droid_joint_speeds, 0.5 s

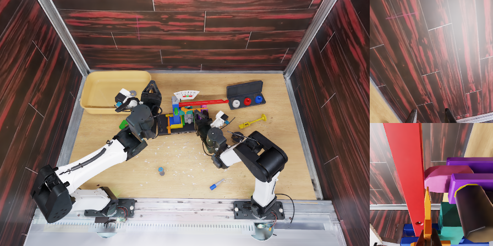R joints 40 107 33 74 18 91, 381 -49 153, 92 38 0, -1 1 -100, 6. L joints -45 73 53 24 -44 -72, 364 117 357, 100 0 4, -4 -27 96, 28. Camera -137 -15 981, 49 2 -87, 2 -100 -1

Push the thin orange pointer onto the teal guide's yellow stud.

[-0.01, 0.01, 0.02, -0.01, -0.01, -0.02, 0.99, 0.00, 0.00, 0.00, 0.00, 0.00, 0.00, 0.70]
